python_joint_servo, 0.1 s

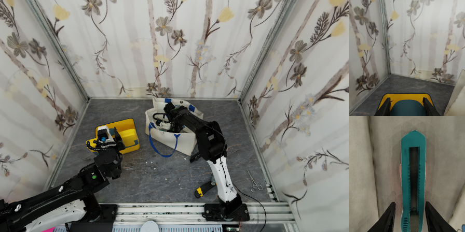R joints 30 132 107 -58 -4 -35, 405 -57 36, 6 11 -99, 91 -42 1, 44. L joints -50 50 28 18 -70 -5, 269 222 290, 95 32 -1, 32 -95 1, 48. Camera -125 -43 891, 63 -2 -78, -1 -100 2
right.servo_j([0.517, 2.301, 1.874, -1.021, -0.067, -0.614])
right.gripper.move(0.044)
left.servo_j([-0.870, 0.871, 0.485, 0.316, -1.227, -0.082])
left.gripper.move(0.048)

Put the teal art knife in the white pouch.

right.servo_j([0.518, 2.305, 1.885, -1.034, -0.067, -0.616])
right.gripper.move(0.045)
left.servo_j([-0.932, 0.863, 0.380, 0.596, -1.281, 0.112])
left.gripper.move(0.005)
